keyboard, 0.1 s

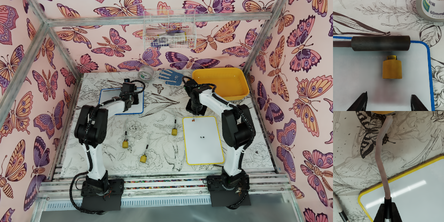R 156 898 524, 9 98 18, 91 -1 -40, 8. L -227 921 646, -8 73 68, 99 1 10, 56. Camera 974, -1 86 51, 100 1 0

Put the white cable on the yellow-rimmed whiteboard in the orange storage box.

R> d2 r8 w4 x8 L> d2 f1 s16 e1
